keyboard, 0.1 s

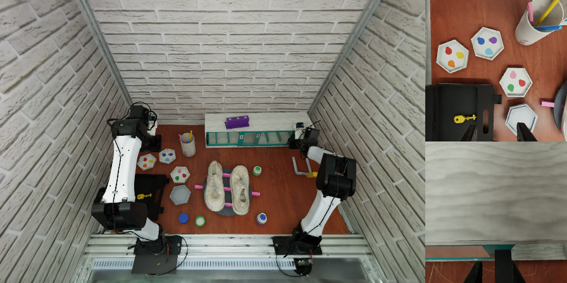R 472 790 649, -2 61 79, 100 0 2, 21. L -253 599 449, 0 92 40, 100 0 1, 38. Camera 879, 0 78 63, 100 0 0

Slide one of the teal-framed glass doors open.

R> a13 x1 L> x1
